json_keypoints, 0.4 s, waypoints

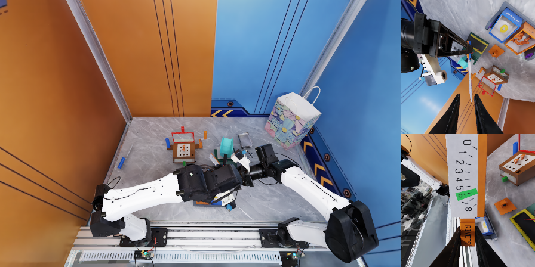R 197 -72 190, -8 90 -43, 82 -18 -54, 22. L 176 -8 291, 66 -27 -70, -25 81 -54, 24. Camera -124 54 879, 64 1 -76, 1 -100 0
{"right": {"points": [206.4, -180.0, 241.5, 180.0, -68.0, 201.5, 214.2, -75.6, 179.3]}, "left": {"points": [97.2, 24.1, 375.7, 170.5, 9.5, 279.2, 181.4, -26.1, 303.0]}}

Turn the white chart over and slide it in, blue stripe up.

{"right": {"points": [201.2, -180.9, 248.9, 180.5, -68.7, 210.4, 196.9, -71.3, 199.3]}, "left": {"points": [97.2, 24.1, 376.0, 170.5, 9.7, 279.5, 181.4, -26.1, 303.4]}}
